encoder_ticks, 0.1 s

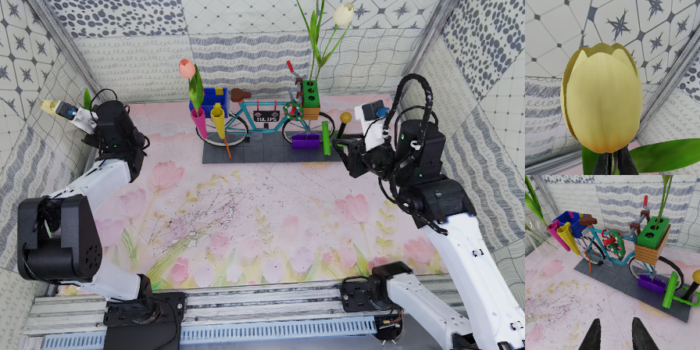R joints 9 48 54 -30 -21 1, 284 -193 318, 77 51 -38, 48 -86 -16, 22. L joints -2 90 55 33 -59 -25, 425 443 284, 53 85 -6, 80 -47 38, 4. Camera -117 2 858, 51 -2 -86, -5 -100 -1
2145,2590,2667,1711,1808,2059,22,2024,3072,2671,2420,1373,1767,4

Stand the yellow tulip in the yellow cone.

2145,2590,2667,1711,1808,2059,22,2021,3023,2733,2311,1363,1777,1
